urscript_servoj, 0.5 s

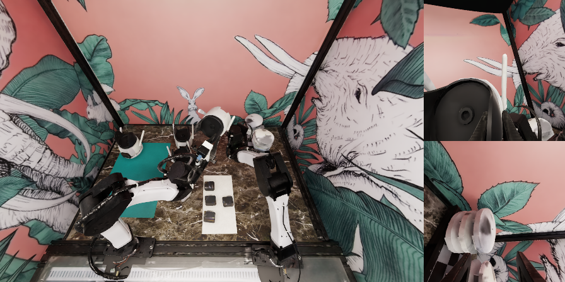R joints 23 130 85 35 42 -71, 596 -183 154, 93 -35 -13, 5 -24 97, 53. L joints -50 99 50 78 -14 24, 335 -33 343, 73 -51 46, -44 -86 -25, 16. Camera -56 -34 795, 64 3 -77, 6 -100 1
servoj([0.3957, 2.2616, 1.4866, 0.6086, 0.7255, -1.2435]) # right
rq_move(117) # right
servoj([-0.8696, 1.7245, 0.8667, 1.3601, -0.2402, 0.4276]) # left
rq_move(212) # left

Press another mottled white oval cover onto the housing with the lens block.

servoj([0.4584, 2.4559, 1.6124, 0.8132, 1.0112, -1.5566]) # right
rq_move(114) # right
servoj([-0.8147, 1.6569, 0.7464, 1.3557, -0.0473, 0.8627]) # left
rq_move(255) # left
